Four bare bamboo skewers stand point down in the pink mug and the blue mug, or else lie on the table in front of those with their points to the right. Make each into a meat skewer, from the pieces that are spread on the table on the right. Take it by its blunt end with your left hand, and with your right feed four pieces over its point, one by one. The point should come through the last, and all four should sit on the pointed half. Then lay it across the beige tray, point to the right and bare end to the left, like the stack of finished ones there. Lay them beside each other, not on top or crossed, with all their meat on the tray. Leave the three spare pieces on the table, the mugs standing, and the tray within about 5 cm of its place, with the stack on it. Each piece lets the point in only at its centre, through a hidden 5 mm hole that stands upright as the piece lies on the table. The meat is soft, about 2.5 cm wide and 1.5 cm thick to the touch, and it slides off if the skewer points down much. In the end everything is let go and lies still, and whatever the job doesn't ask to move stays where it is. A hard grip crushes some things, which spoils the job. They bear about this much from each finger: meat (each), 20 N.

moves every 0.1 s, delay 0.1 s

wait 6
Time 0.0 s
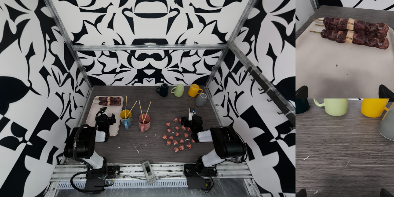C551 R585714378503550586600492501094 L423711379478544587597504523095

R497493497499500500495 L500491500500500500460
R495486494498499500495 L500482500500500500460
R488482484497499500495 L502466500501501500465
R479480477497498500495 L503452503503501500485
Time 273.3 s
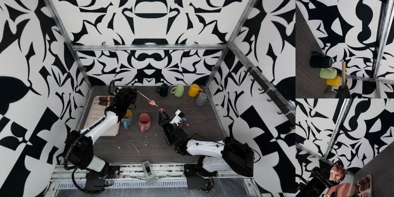C551 R524657356468484593541587529017 L484656397532525591518404521003

R500491500
R500496500
R501498499
hold
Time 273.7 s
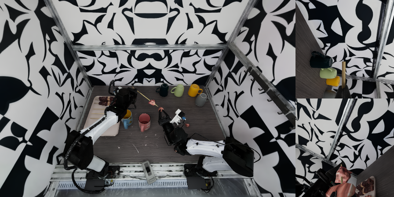C551 R523655357469483593540587529017 L484656397532525591518404521003

hold
L503500498500501500498
L507499497500502500498
L511500495500503500498
R499502500 L513499494500504500498
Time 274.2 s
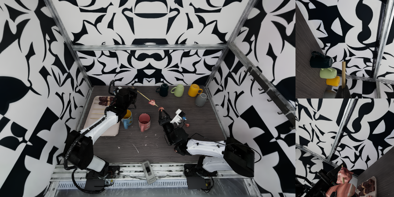C551 R524654356469482593539587530017 L484656397532525591518404520003

R499502500 L518500491500505500498
R500502501 L520499490500506500498
R500502501 L522500488500506500498
L522500489500506500498
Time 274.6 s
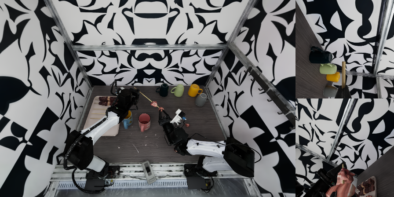C551 R524654356469483593539587530017 L489656395536525590519404520003

L520500489500505500498
L512500493500504500498
L510499494
L508500495500503500498
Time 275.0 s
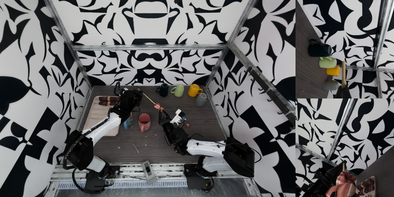C551 R524654356468483593540587529017 L494656392540525588520404519003

L510499494500503500498
L511500493500503500498
L512500493500504500498
L511500493500503500498
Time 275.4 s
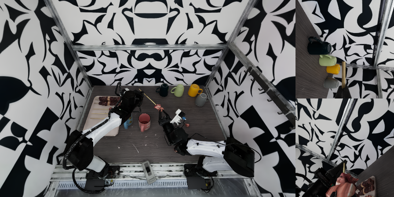C551 R524654356468483593540587529017 L497656391542525587520404518003

L509500494
L507499496
L504500497
L502500498
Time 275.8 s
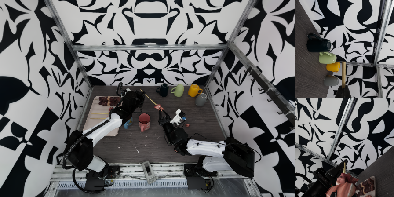C551 R524654356468483593540587529017 L499656390543525587521404518003

L502500498
L503500498
L502500498
L502500498
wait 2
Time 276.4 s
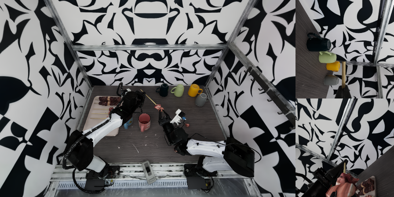C551 R524654356468483593539587529017 L499656389543525586521404518003

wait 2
R499500500500500500536
R499500500500500500536
R507498498500500500520
R516496497
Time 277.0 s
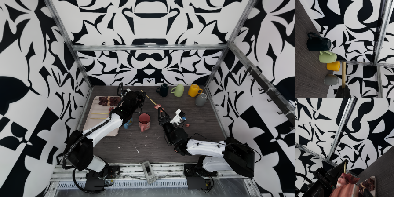C551 R523654356468483593539587530052 L499656389544526586521404518003

R529497493499500499500
R541501490497500496500
R536509491495500494500
R529526494491498489500 L497499502
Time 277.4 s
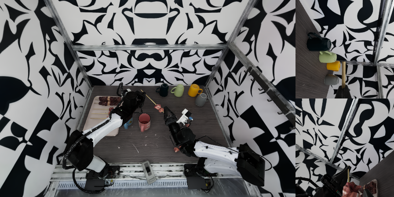C551 R533649354470480593537588531052 L499656389544526586521404518003

R522546498486497483500 L494499503
R516553500484497482500 L494499504500499500498
R515555502483496482500 L491499505500498500498
R516557504483496482500 L486499508500497500498
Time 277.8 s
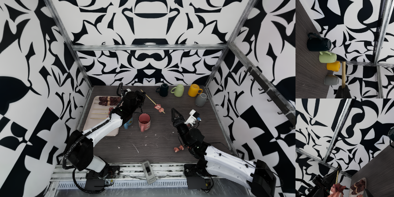C551 R543653353468489594544586525052 L499656390543526586521404518003

R520559505483496482500 L483499509500496500498
R520559504483495483500 L481499510500496500498
R519557503483494483500 L481499510500496500498
R518555503484494484500 L481499510500496500498
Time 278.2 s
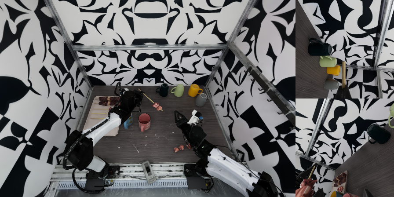C551 R551666356468507594556582513052 L494656392540526588520404519003

R518554502484494483500 L483499509500496500498
R519552502485493484500 L485499508500497500498
R519550502486493484500 L486499507500497500498
R519551502485493483500 L486499507
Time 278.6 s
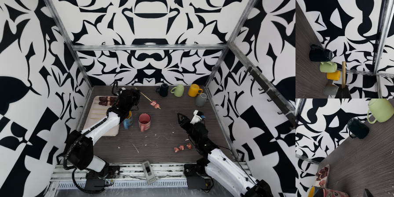C551 R561680360469527591567574500052 L489656395535526590519404520003

R518551501484492483500 L487499506500497500498
R517545501486493485500 L489499505
R518541502486493484500 L490499504
R519538503486492482500 L490499504500498500498
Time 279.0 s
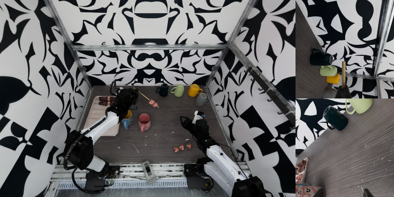C551 R568694361472547584577564490052 L486656396533526591518404520003

R513524503490493486500 L492499504
R512518504491493485500 L496499502
R513517505490493483500 L497499502
R516522506486494480500 L497499502
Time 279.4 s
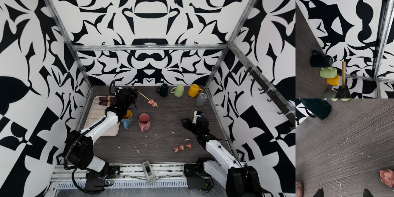C551 R572702362475560576584553487052 L485656397532526591518404521003

R519525505483495479500 L497499502
R519524502482496478500 L497499502
R520523500482496477500 L497499501
R516517497487497482500 L498499501
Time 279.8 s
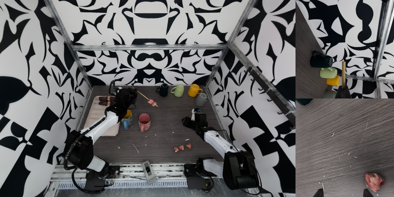C551 R576708364482575564592535484052 L484656397532526591518404521003

R516516495486498482500
R514515494486498482500
R512513496487498484500
R511513495487498485500
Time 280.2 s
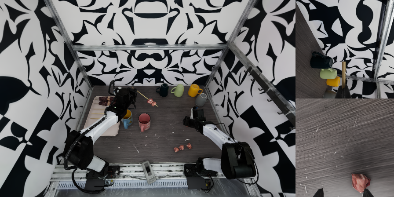C551 R580711365493585553597518483052 L484656397531526592518404521003

R512513494486498484500
R510512494487498486500
R510511494490498488500
R511512493492499491500
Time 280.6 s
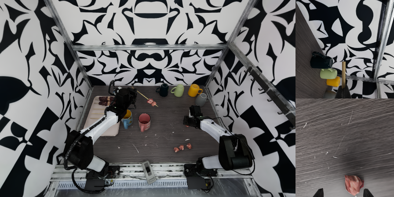C551 R582714366501589545598507484052 L484656397531526591518404521003

R510510494494499493500
R508508495495499494500
R506504496497499495500
R505503497497499496500
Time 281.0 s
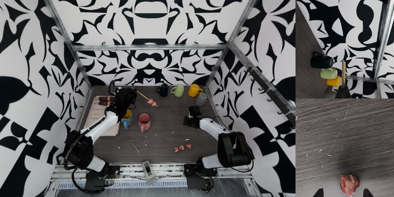C551 R583715365504591542599503485052 L484656397531526591518404521003

R505503497497500496500
R505503497497500496500 L500498500
R504503497498500497500
R504503497 L500498500
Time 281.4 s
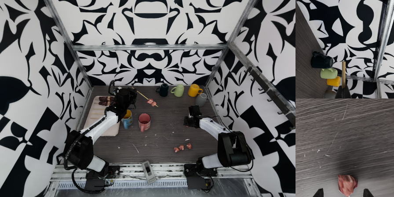C551 R583716365506591541599501485052 L484656397531526591518404521003

R502502498
R501502498
R500502498
R500502498
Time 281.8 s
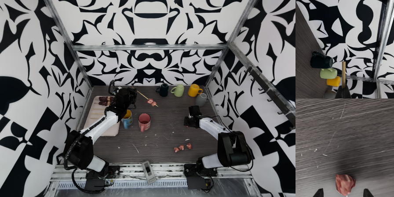C551 R584716364507591540599500485052 L484656397531526591518404521003

R500502498
R500502498
R500502498
R499502499
R499502498
R500502499
R500501499
hold
R499501499
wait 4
R500505499500500500495
R500510499500500500495
R500513499500500500495
R500513502501500500495
R500510505502500500495
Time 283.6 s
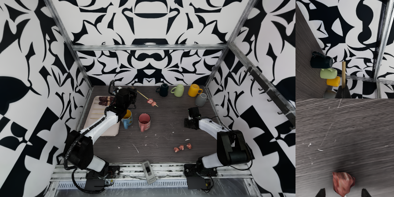C551 R584721362507593537599499485045 L484656397531526591518404521003

R499508506503500500495
R499506506503500500495
R499504506504500500495
R500501506503500500495
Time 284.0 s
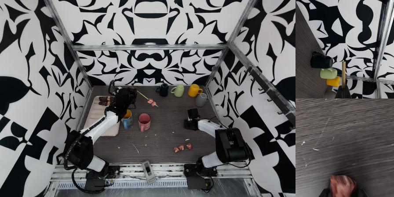C551 R584724362507592537599499485038 L484656397531526591518404521003

R500499506503500500495
R500498505502500500495
R499498505502500500495
R499499504502500500495
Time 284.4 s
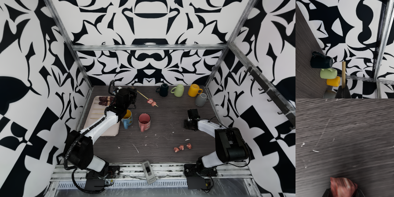C551 R584724362507592538599499485031 L484656397531526591518404521003

R500499504502500500495
R500498504502500500495
R500499502501500500495
R500500501500500500495
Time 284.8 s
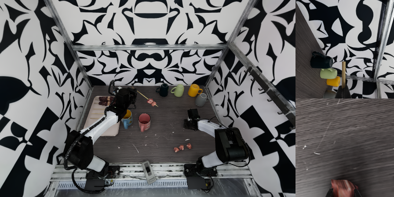C551 R584724363507592540599499485025 L484656397531526591518404521003

R500500500500500500495
R499492500501500500495
R498484500501500501495
R489466498505501505495
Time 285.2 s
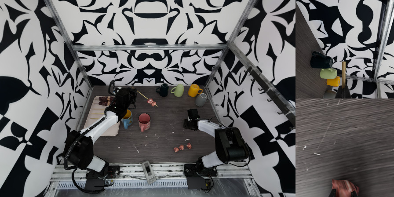C551 R584724363507592540599499485019 L484656397531526591518404521003

R481449497508501508495
R470436498514502514495
R463433498517503518495
R459438494516503521508
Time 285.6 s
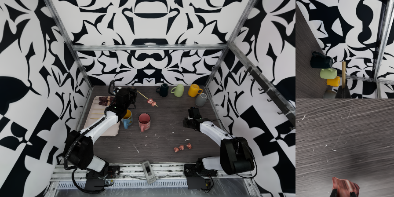C551 R578709362500586551598509485017 L484656397531526591518404521003

R456441492516503522500
R455442492516504522500
R454440493517505523500
R455439493518505523500
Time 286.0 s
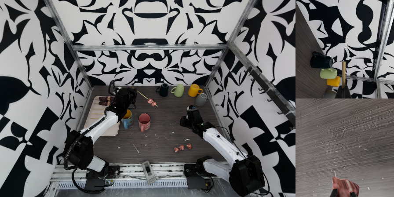C551 R565696360486577562595528488017 L484656397531526591518404521003

R457437496519507523500
R459434499521508524500
R460431503522509525500
R465432505524509526500
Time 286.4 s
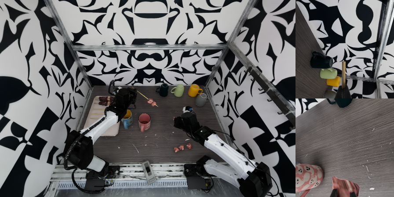C551 R550684355473564572589546493017 L484656397531526591518404521003

R468433506525509527500
R472436506525509527500
R476443505525509527500
R480452504524509527500
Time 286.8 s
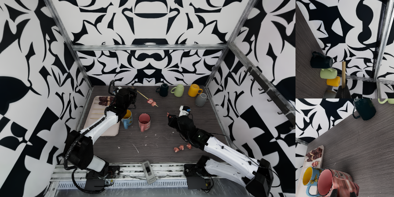C551 R538671355465543583578563500017 L484656397531526591518404521003

R483456504523508527500
R484458505523508528500
R485458505524507528500
R488459504524506528500
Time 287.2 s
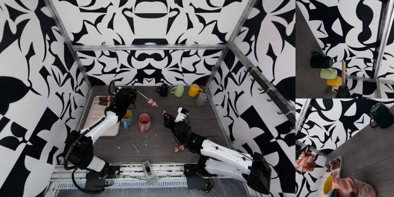C551 R530666355463518591563577511017 L484656397531526591518404521003

R491459502523506527500
R496459501520505524500
R498460499518503521500
R499463498516503518500
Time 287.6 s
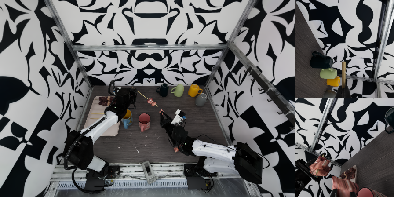C551 R526663356465500594551584520017 L484656397531526591518404521003

R498470497513502514500
R496476497510501510500
R496479498507501507500
R497482498506500505500
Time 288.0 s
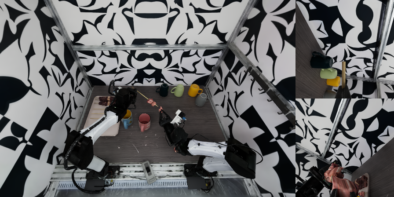C551 R525658357468487594542587526017 L484656397531526591518404521003

R498484498505500504500
R499484498504500504500
R499485498504500503500
R499486498503499503500
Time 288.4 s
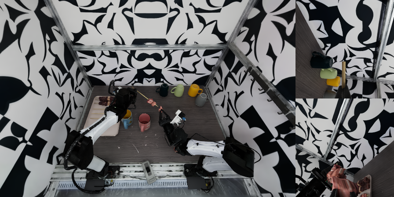C551 R525658357469485594541587527017 L484656397531526591518404521003

R498486498503499503500
R498487498503499503500
R498488498503499502500
R499490499
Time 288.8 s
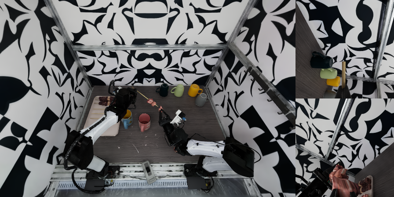C551 R524656356469484594541587529017 L484656397531526591518404521003

R500494500
R500497500
R500498499
hold
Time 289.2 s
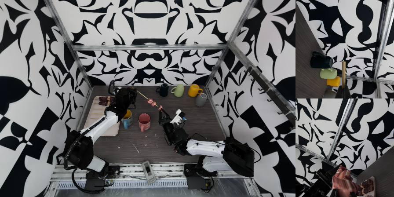C551 R524655356469482593540587530017 L484656397531526591518404521003

hold
hold
hold
hold
hold
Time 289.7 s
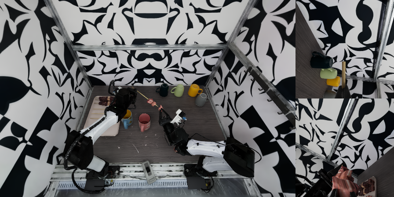C551 R524654356468482593539587530017 L484656397531526591518404521003

hold
L504500498500501500498
L508500497500502500498
L513500495500503500498
L515500493500504500498
L521500490500505500498
L523500489500506500498
L525500488500506500498
L524500488500506500498
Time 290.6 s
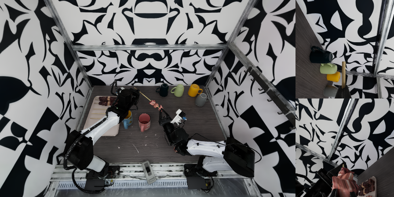C551 R524654356468482593539587530017 L490656394536526590519404520003

L521500489500506500498
L514500492500504500498
L512500493500503500498
L512500493500503500498
